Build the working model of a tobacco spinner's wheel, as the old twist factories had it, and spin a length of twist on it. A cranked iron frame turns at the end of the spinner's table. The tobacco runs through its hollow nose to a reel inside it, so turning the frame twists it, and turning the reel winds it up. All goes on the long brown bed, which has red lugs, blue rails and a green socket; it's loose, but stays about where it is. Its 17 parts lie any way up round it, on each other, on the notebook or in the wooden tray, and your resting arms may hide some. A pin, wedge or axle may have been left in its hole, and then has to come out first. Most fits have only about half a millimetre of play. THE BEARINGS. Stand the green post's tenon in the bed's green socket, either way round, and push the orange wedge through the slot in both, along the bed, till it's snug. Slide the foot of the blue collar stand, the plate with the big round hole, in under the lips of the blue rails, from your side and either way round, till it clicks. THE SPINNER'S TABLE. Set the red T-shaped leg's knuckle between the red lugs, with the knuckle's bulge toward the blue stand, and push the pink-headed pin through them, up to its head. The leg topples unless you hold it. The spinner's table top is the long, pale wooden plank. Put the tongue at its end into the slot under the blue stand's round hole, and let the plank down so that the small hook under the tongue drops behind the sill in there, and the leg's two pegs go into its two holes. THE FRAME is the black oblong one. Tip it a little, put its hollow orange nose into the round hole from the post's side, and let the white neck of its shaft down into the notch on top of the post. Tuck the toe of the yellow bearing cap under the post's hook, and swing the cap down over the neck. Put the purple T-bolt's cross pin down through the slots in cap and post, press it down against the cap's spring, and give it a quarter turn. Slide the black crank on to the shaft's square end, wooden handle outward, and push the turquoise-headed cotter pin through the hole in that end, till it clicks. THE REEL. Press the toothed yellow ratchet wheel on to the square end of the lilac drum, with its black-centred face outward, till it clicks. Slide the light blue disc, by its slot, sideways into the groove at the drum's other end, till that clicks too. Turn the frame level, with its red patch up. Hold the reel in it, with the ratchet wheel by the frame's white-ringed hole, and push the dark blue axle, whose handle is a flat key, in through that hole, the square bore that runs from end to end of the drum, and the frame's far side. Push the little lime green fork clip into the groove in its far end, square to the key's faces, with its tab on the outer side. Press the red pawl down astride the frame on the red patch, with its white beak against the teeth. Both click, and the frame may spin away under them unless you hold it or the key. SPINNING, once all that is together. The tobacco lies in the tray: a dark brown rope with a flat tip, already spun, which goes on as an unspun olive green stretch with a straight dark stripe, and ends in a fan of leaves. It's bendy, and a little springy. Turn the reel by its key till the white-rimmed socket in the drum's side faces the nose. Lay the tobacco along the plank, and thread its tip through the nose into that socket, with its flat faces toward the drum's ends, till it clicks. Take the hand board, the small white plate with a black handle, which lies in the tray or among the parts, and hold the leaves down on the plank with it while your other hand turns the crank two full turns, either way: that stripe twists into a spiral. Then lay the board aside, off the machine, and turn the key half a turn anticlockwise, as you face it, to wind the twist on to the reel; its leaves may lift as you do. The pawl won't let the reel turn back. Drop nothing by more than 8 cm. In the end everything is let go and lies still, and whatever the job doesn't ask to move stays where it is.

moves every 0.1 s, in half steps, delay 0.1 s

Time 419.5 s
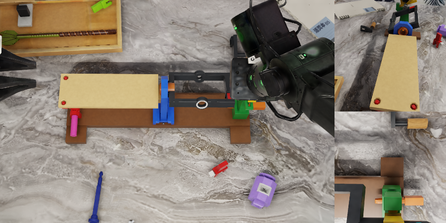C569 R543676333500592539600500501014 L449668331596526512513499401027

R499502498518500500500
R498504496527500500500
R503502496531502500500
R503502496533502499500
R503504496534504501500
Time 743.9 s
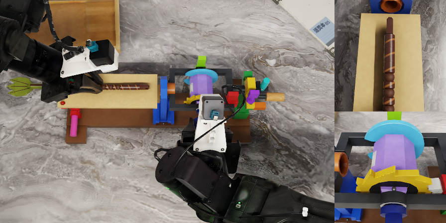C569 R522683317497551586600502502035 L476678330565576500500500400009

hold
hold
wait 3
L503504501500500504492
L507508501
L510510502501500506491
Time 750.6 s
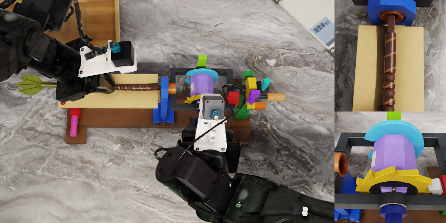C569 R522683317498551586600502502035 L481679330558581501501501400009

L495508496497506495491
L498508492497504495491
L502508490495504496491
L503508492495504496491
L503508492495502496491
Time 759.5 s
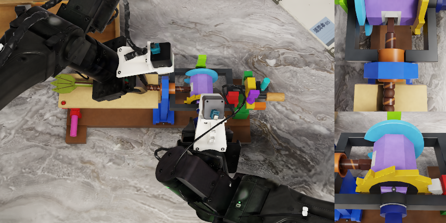C569 R522684317497551586600502502035 L496680331558582501499501400009

L510500497
L506500499
L506500499
L505500497
L505500497
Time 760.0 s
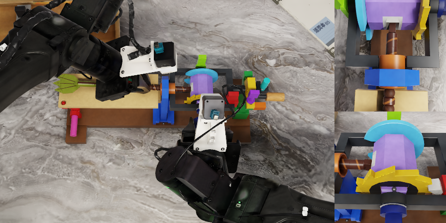C569 R522684317497551586600502502035 L497680331558582501500501400009

L505500497
L505500497
L505498497
L505498497
L503498496
L503498496
L503498496
L503498496
L503498496
L503498496
L503498496
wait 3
L510494497500504496491
L518490495501506493491
L526486493501508488491
L532482492502508486491
L531484495502508486491
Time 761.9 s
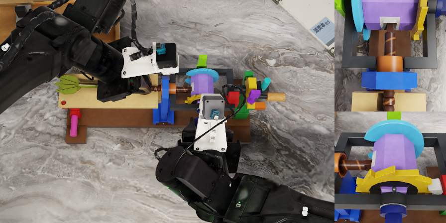C569 R522683317498551586600502502035 L498680330557582500499500400009

L534480496502508483491
L533480499502508483491
L537478497504510482491
L543474496505510479491
L546472494504512478491
L551470494505512475491
L551470494505514475491
L551470494505512475491
L551470494505514475491
L551470494505514475491
L551470494505514475491
L551470494505514475491
L551470494505514475491
L551470494505514475491
L551470494505514475491
L551470494505514475491
L545474495504512478491
L538476496503510480491
L532480497504508482491
L526482498503506485491
L521486501503506487491
L514488502502504490491
L510492502502502490491
L504494503501502493491
L502494504501502493491
L497498504500500496491
L491500505499498498491
L489500505
L491500505
L491500505
L491500505
L491500505
L491500505
L493500504
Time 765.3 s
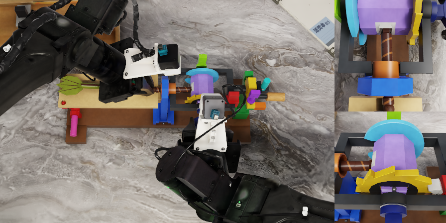C569 R522684317498551586600502502035 L499680330558581499499500400009

L495502503
L496502500
L496502500
L497502499
L497502499
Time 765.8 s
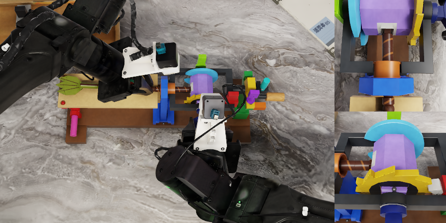C569 R522684317497551586600502502035 L498679330559581499499499400009

hold
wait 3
L494500501
L491500500
L488500499
L486500498
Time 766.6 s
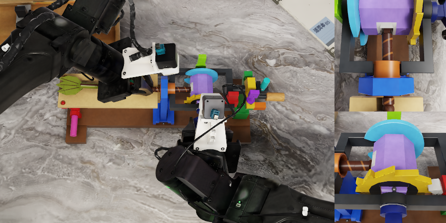C569 R522684317497551586600502502035 L498680330559580499498500400009

L482498500
L479498499
L479496499
L477496498500496504491
L477498498499496507491
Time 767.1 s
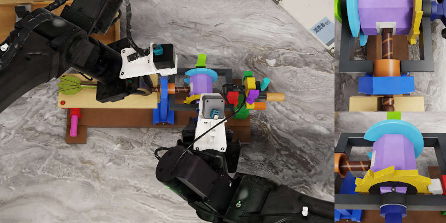C569 R522684317497551586600502502035 L498680330561579498497500400009

L477498498499496507491
L500500500500500500491
hold
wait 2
R502500499500500500517 L498500501500500500517
R500500500500500500517 L498500501500500500517
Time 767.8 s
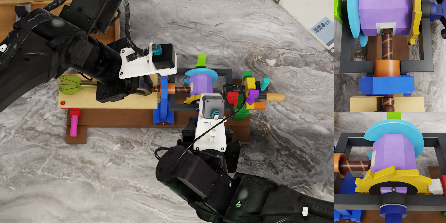C569 R522684317497551586600502502036 L498680330561579498497501400010

R500500500500500500516 L498500501500500500514
hold
hold
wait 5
R501484472 L488470499
R504470446 L479438499
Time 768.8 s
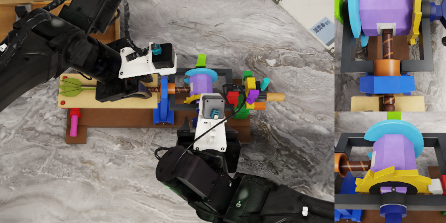C569 R522684317497551586600502502051 L498680330562579498497501400024

R513462442495502507500 L455424518496484506519
R525460458490508516500 L438416536494468510519
R540474477484512522500 L411440555486448516510
R542490485477510525500 L392468566479430524500
R540500491473506530500 L383502574477420525500
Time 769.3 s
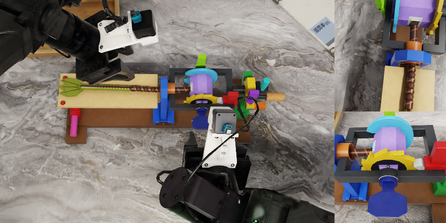C569 R524678308494554584600509501051 L488668338559580506512498401042

R537506490469504532500 L383524578476416524500
R535514484467500533500 L386550581478414523500
R531520482465498532500 L387562587481412519500
R528522481465498532500 L390566592485412519500
R526520480463496533500 L390568597489412517500
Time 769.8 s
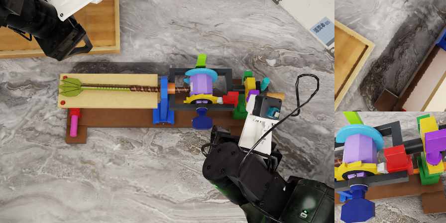C569 R534676309487565575595530490051 L464673354541588522563490423042

R522522482464494534500 L388568598489412519500
R519522481464494534500 L388566601491410518500
R516522483466492535500 L386558606494410519500
R510520484466490535500 L384554607496410518500
R510518488473490539500 L382554603495408521500
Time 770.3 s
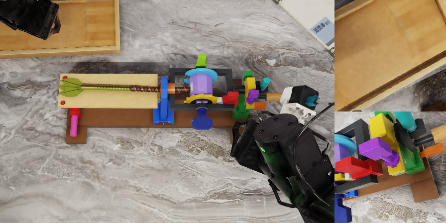C569 R542677310478573564587545478051 L446685369522593529592491461042

R508516489481490541500 L381558597492408520500
R505512493487490545500 L415542562493432517500
R502506499491492548500 L447528525493458513500
R497500513495492547500 L474512498494476510500
R496498518498492548500 L486502498497486508500
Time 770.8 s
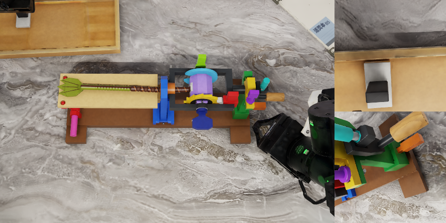C569 R550682311465575556572560465051 L430693383504595531600496500042

R495500521501492549500 L488502504500490509500
R496500522501494549500 L490500503500492509500
R497496524502494548500 L493500504499494507500
R498492526505494549500 L497502504
R499490528505496549500 L501506502
